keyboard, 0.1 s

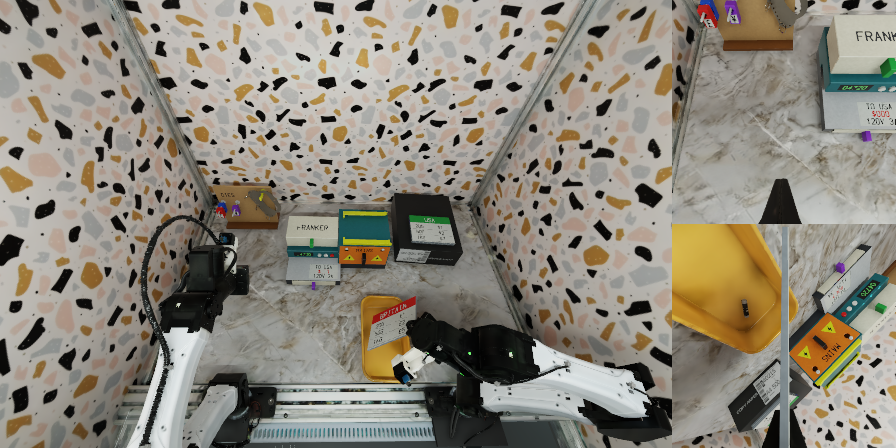R 197 681 235, -28 76 59, -68 -59 43, 4. L -248 657 366, 0 71 71, 100 0 1, 0. Camera 905, 1 78 63, 100 -2 0

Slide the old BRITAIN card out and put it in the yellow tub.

R> a4 f2 w2 i2 q2 l3 x4
